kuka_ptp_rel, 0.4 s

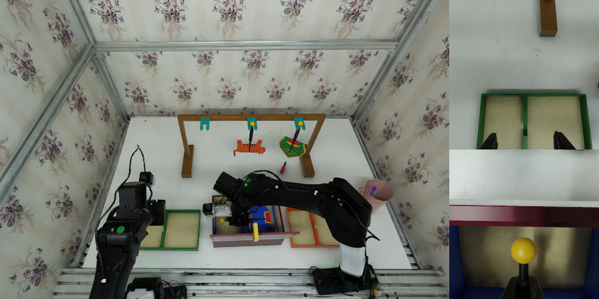R joints 54 113 81 -48 -7 -31, 220 37 53, 2 22 -97, 100 -6 0, 12. L joints -5 49 46 -49 1 0, 239 282 179, 63 -6 -78, -10 -99 0, 46. Camera -109 95 891, 61 -6 -79, -10 -99 0

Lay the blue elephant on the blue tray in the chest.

R: PTP_REL {A1 -0.01, A2 0.41, A3 -0.85, A4 1.32, A5 0.00, A6 -0.02}
R: GRIP(0.0)
L: GRIP(46.2)
